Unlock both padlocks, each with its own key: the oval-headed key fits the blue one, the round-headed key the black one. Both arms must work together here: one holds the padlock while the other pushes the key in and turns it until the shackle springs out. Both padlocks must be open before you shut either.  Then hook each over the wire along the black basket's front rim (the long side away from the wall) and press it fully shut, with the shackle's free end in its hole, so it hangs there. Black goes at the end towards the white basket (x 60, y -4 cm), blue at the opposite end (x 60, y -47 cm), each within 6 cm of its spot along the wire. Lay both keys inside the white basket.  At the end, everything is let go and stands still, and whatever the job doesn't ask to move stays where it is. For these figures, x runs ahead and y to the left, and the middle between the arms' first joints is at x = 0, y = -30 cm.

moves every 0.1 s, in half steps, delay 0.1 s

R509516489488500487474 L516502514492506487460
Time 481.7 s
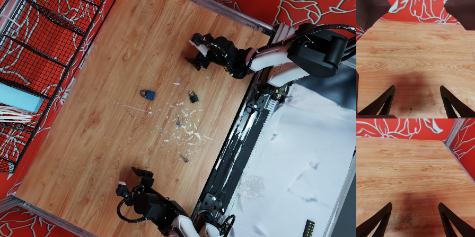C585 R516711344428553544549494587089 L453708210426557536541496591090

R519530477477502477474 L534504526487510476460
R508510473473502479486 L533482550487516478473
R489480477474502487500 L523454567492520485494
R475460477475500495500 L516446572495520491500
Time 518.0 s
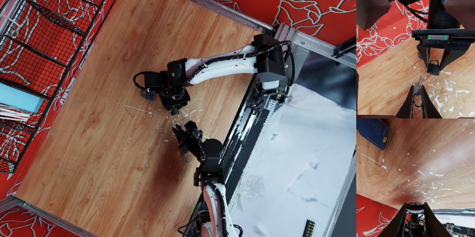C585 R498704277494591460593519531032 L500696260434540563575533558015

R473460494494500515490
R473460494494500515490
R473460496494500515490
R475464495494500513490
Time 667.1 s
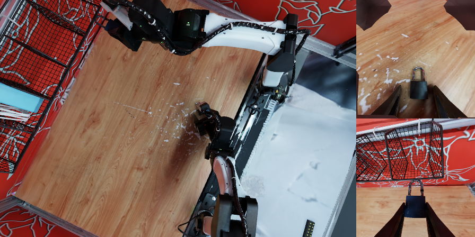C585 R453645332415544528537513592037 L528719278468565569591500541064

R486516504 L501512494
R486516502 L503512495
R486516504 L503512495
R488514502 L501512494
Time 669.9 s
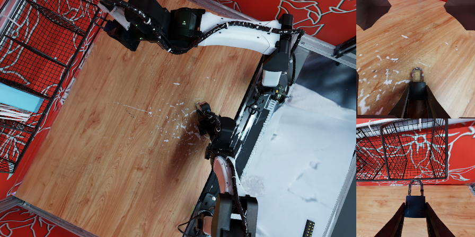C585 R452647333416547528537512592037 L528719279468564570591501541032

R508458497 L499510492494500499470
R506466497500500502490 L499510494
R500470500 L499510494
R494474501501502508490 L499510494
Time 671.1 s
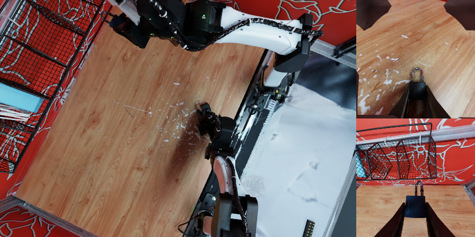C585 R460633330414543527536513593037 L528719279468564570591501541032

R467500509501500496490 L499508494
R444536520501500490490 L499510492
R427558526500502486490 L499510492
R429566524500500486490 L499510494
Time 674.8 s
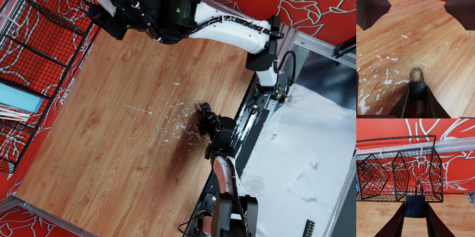C585 R445634335413540529537512592037 L528719279468564570591501541032

L499510494
R495498497495496507490 L498506488492500501490
R489496495490494514490 L498502484488500502490
R490514499486492514490 L496478486492500501490
R490530503484494512490 L495452491494500503490
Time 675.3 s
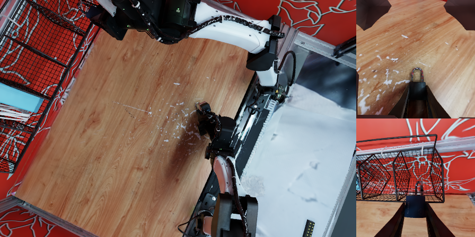C585 R445635335412539527535514593037 L528719278468564569591501541032

R492530503485496510490 L474434485499496504490
R492520503487498510490 L452416488507494505490
R494506499491498509490 L456416502515494504490
R497506496493498507490 L436408507521490505490
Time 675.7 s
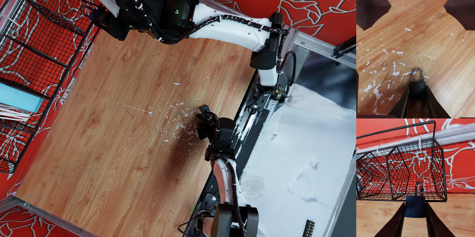C585 R445639336411539524533520592037 L526718272467572562591506541032

R499506496495498505490 L431402510525488507490
R501506496494498503490 L418398507527488508490
R507508493 L412392508530486510490
R511512492 L412392508532486512490
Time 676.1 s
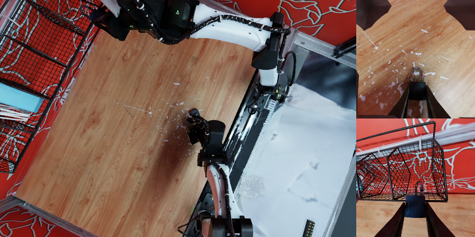C585 R445639336410537523532522592037 L515714268462572558588509547032

R517514490 L414394508532488512490
R517514490 L412394506530488512490
R514514488 L410392504530488514490
R513514488 L408390505530488516490
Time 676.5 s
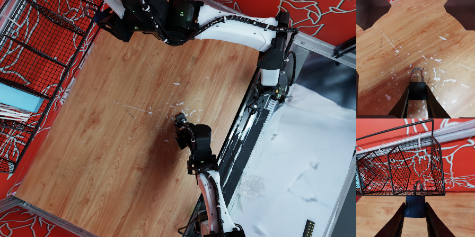C585 R448640335410538522532522592037 L502709263456571555584510553032

R507508489 L435400515530492514490
R509508489 L435400513530492514490
R511510488 L429398512530490516490
R514514488498500500490 L412388508533488518490
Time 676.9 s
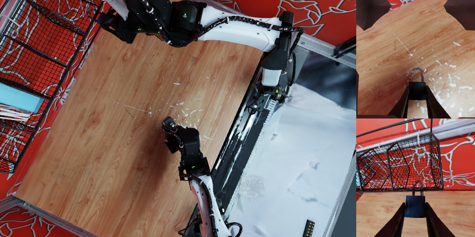C585 R450642335410538522532522592037 L493706260452570553581511558032

R511512490 L425388514533490518490
R503508492 L426384518533492520490
R499508492 L422378519533492522490
R499508492 L405370517536488523490
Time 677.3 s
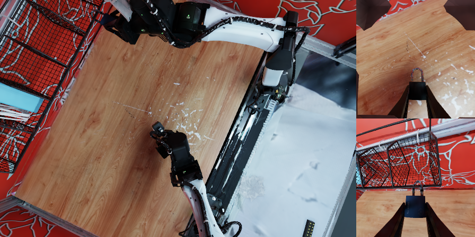C585 R451642335410538522532522592037 L484704255449571549577513563032

R499508492 L418370523536490523490
R499508492 L444376532536494523490
R499508492 L441374528536494523490
R499506492 L420368519534490526490
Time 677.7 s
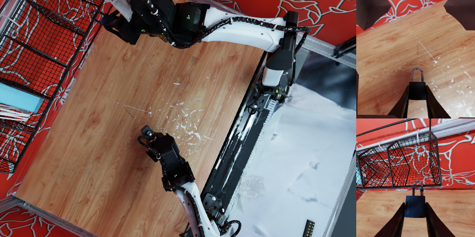C585 R451642334410538522532522592037 L475702252445570546573513567032

R499506494 L426370522536492525490
R500506498 L414364518536488527490
R500506500 L437376525534494526490
R500506500 L422368519534492528490
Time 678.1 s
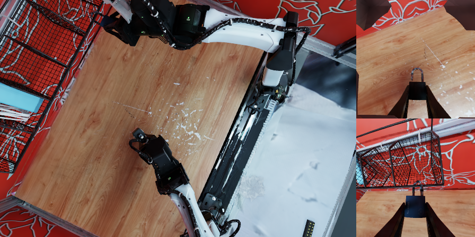C585 R451642333410537522532523592037 L468699250442569544570513570032

R500506500 L432374521532492528490
R500506500 L419372515530490528490
R500506500 L409370511530488530490
R500506500 L419376513530490528490
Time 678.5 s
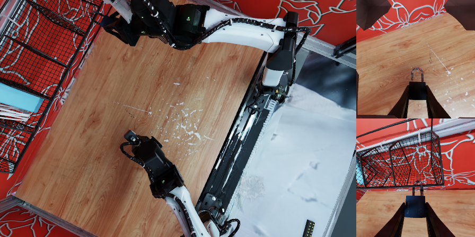C585 R451642333410537522532523592037 L461695248440567544567513573032

R500506500 L436390517528494526490
R500506500 L435392515526494527490
R500506500 L414386508524490529490
R500506500 L393374501526486531490
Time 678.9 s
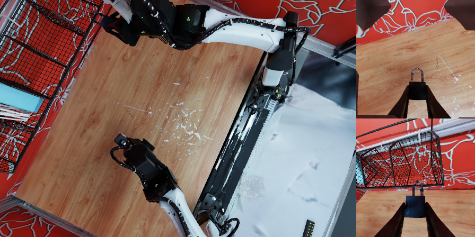C585 R451642333410537522532523592037 L455692246437565542564513576032

R500506500 L410376504526488531490
R500506500 L437386513524494529490
R500504500 L435388511522494529490
R500504500 L416382504522490531490
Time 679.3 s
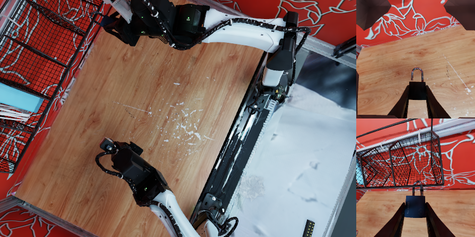C585 R451642333410537522532523592037 L446688243433564538558514580032

R500504500 L393372497525486533490
R500504500 L409376498525488533490
R500504500 L437384509522492531490
R500504500 L436386507520494532490
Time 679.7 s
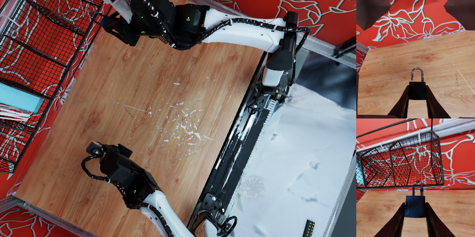C585 R451642333410537522532523592037 L436685240429562534553514584032

R500504500 L415380500520490532490
R500504500 L422380503521490533490
R500504500 L410374492521488533490
R500504500 L408372488519488534490
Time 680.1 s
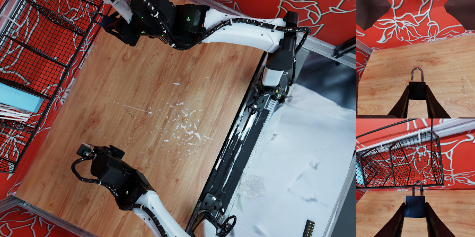C585 R451642333410537522532523592037 L430683238428561532550515585032

L419376495519490534490
L414370488519488534490
L426376492518490532490
L423360496517490532490
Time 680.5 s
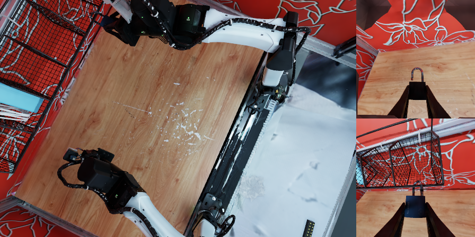C585 R451642333410537522532523592037 L421680236425560528545515588032

L439368498516492530490
L445362499516494530490
L456372500516496530490
L456368502516496530490
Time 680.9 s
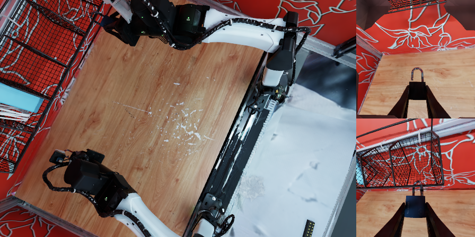C585 R451642333410537522532523592037 L415674235424560526543515589032

L458368506517496532490
L461366507519498534490
L465368507519498534490
L467372507519498534490
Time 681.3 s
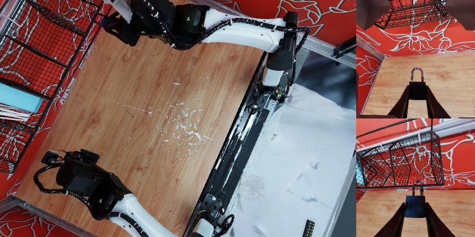C585 R451642333410537522532523592037 L413670235424559526542515589032

L467372507519498534490
L467374507519498534490
L466374505519498534490
L466372505519498534490
